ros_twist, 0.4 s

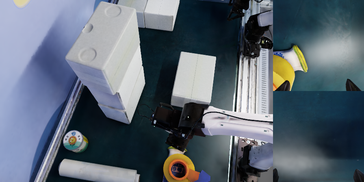R 126 -412 86, 36 1 -93, 0 -100 -1, 95. L 272 269 113, 6 -10 -99, -22 -97 9, 76. Camera 304 477 896, 19 -40 -90, -96 -25 -10

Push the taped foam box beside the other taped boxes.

right_twist: {linear: {x: 0.000, y: 0.000, z: 0.000}, angular: {x: 0.01, y: 0.00, z: 0.00}}
right_gripper: {position: 0.096}
left_twist: {linear: {x: -0.024, y: -0.103, z: -0.025}, angular: {x: -0.15, y: -0.22, z: -1.19}}
left_gripper: {position: 0.092}
